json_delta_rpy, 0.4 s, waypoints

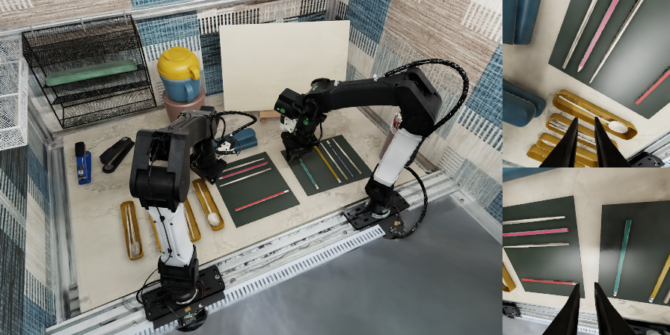R 235 -135 84, 11 15 -98, -8 -98 -16, 22. L 267 131 75, 8 -6 -99, -88 -48 -5, 22. Camera -382 294 851, 61 -28 -74, -42 -91 0

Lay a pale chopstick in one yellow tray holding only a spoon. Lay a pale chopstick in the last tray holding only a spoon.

{"right": {"position": {"x": -1.4, "y": -153.4, "z": -23.2}, "rotation": {"roll": -8.1, "pitch": -1.2, "yaw": 0.4}}, "left": {"position": {"x": 17.1, "y": -120.1, "z": -18.7}, "rotation": {"roll": -0.1, "pitch": 0.8, "yaw": -27.0}, "grip": 0.24}}
